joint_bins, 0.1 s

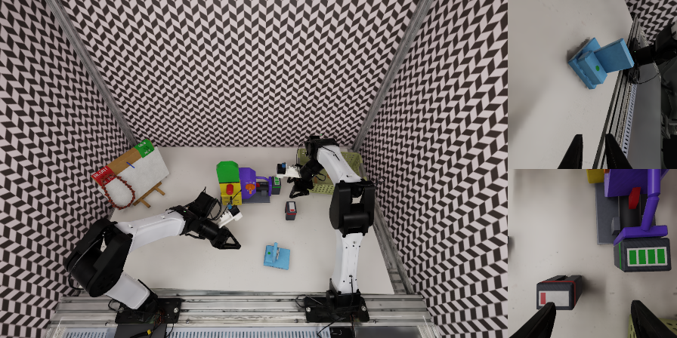R joints 5 122 109 -77 -29 -84, 404 -191 120, -6 47 -88, 100 -1 -7, 73. L joints -34 91 47 -23 52 1, 185 23 92, -25 -79 -57, -61 -33 72, 20. Camera -111 -40 878, 63 0 -78, -1 -100 0

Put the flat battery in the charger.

127 117 109 134 128 126 199 128 128 128 128 128 128 54
